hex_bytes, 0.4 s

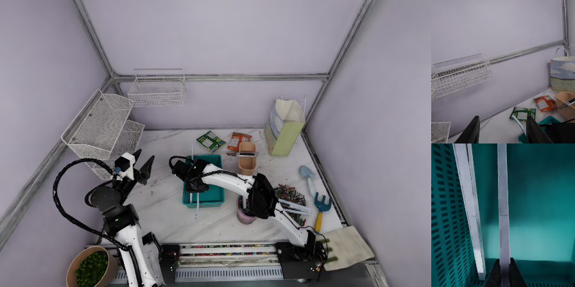R -90 806 395, -6 97 24, 100 4 8, 9. L -250 504 372, 41 -18 89, 90 22 -37, 45. Camera 877, 0 76 65, 100 0 0

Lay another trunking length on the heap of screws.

8629B033D8C19F064EEE17F87EB7F78137FA7F880B
